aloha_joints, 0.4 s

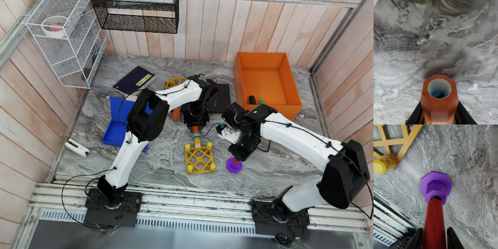R joints 44 83 63 -71 1 -7, 173 -147 113, -1 -2 -100, 77 -64 0, 28. L joints -38 135 111 -73 8 -48, 321 21 27, -16 -3 -99, 17 -98 0, 29. Camera -186 33 894, 52 3 -85, 7 -100 1
[-0.662, 2.353, 1.936, -1.269, 0.143, -0.838, 0.32, 0.761, 1.453, 1.098, -1.234, 0.020, -0.130, 0.31]

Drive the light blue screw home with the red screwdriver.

[-0.661, 2.364, 1.940, -1.282, 0.149, -0.838, 0.21, 0.759, 1.462, 1.105, -1.241, 0.017, -0.132, 0.47]
